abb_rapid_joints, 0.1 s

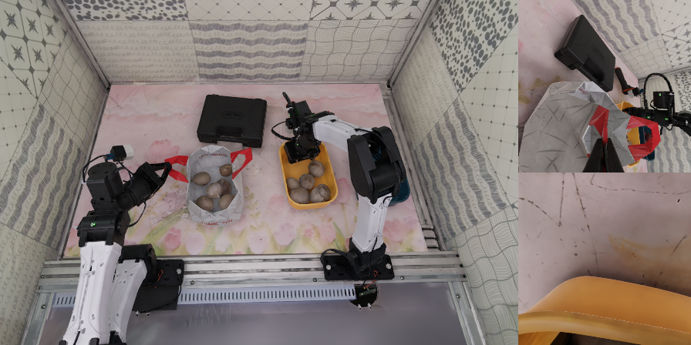R joints 22 111 75 -42 -1 3, 369 -155 27, 17 10 -98, 30 -95 -4, 49. L joints 3 29 30 -28 30 -47, 229 229 217, 79 -48 -37, 4 -57 82, 4. Camera -188 4 925, 49 -3 -87, -3 -100 1
T_ROB_R: MoveAbsJ [21.7,111.3,75.3,-41.9,-1.1,3.5], vmax, fine, tool0;
T_ROB_R: g_MoveTo 49.4;
T_ROB_L: MoveAbsJ [3.0,28.5,30.5,-28.0,30.4,-47.4], vmax, fine, tool0;
T_ROB_L: g_MoveTo 4.0;

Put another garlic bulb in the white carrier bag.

T_ROB_R: MoveAbsJ [22.5,101.5,82.4,-58.1,-0.6,6.6], vmax, fine, tool0;
T_ROB_R: g_MoveTo 44.7;
T_ROB_L: g_MoveTo 0.2;
